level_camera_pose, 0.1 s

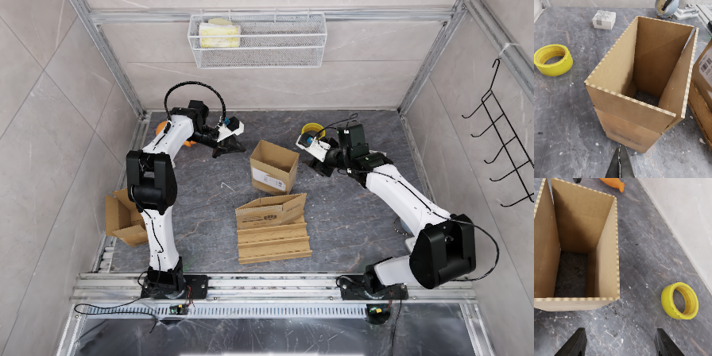R 130 718 510, -55 63 55, 45 -33 83, 55. L -91 754 562, 87 50 -5, -4 -4 -100, 0. Camera 922, -1 86 51, 100 1 0
R533679378445563555545467583055 L477689391587550495496496400000

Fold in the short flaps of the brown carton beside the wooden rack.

R530684379442561555540463584056 L483688390586550498498499400000
